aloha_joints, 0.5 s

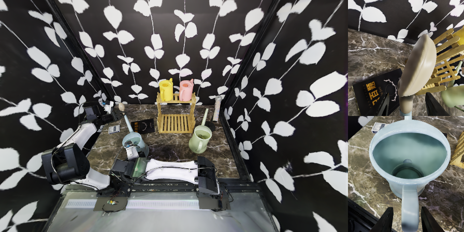R joints 85 112 99 -47 37 45, 153 157 186, 64 34 -69, 46 -89 0, 41. L joints 17 93 68 -13 52 -10, 441 308 222, 71 -60 -37, -29 -73 62, 50. Camera -55 -58 799, 64 -1 -77, 0 -100 1
[0.304, 1.625, 1.191, -0.227, 0.909, -0.183, 0.54, 1.488, 1.960, 1.735, -0.815, 0.649, 0.790, 0.44]

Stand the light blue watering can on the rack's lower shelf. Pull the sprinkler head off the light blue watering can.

[0.301, 1.629, 1.187, -0.196, 0.899, -0.194, 0.54, 1.475, 1.960, 1.703, -0.796, 0.621, 0.793, 0.46]
